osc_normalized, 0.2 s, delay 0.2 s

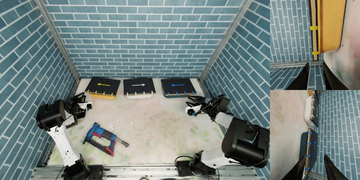R 364 -340 154, 76 58 -29, 32 6 95, 48. L 493 400 77, 94 -35 -5, -4 3 -100, 35. Camera -74 39 800, 64 -3 -77, -5 -100 1

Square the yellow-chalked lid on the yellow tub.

[0.000, 0.000, 0.000, 0.000, 0.000, 0.000, -0.03, 0.045, 0.004, -0.002, 0.000, 0.000, 0.000, 0.27]
